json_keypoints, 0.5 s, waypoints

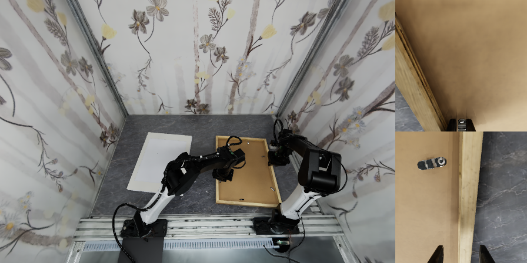R 304 -376 48, 3 2 -100, -9 -100 -3, 30. L 229 -72 23, -1 1 -100, -33 -95 0, 8. Camera -137 74 880, 64 -2 -77, -2 -100 1
{"right": {"points": [300.3, -379.3, 167.7, 305.6, -351.6, 48.4, 301.4, -401.0, 47.1]}, "left": {"points": [230.2, -72.7, 143.0, 224.2, -85.2, 23.0, 233.3, -58.8, 23.1]}}

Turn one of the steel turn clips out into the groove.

{"right": {"points": [302.3, -381.9, 181.5, 316.3, -358.4, 62.1, 311.3, -407.8, 62.1]}, "left": {"points": [230.8, -74.7, 143.1, 227.4, -83.5, 23.0, 233.9, -64.6, 23.1]}}
